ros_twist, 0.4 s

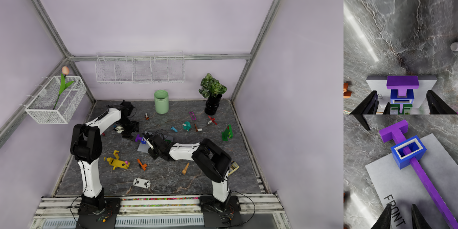R 297 56 36, 45 47 -76, 72 -69 0, 31. L 378 168 65, -6 -26 -96, 97 -25 1, 67. Camera -117 -55 878, 63 -1 -77, -2 -100 0

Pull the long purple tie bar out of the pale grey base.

right_twist: {linear: {x: -0.002, y: -0.004, z: -0.022}, angular: {x: 0.00, y: 0.00, z: 0.00}}
right_gripper: {position: 0.030}
left_twist: {linear: {x: -0.001, y: -0.009, z: -0.040}, angular: {x: 0.00, y: -0.01, z: -0.01}}
left_gripper: {position: 0.067}
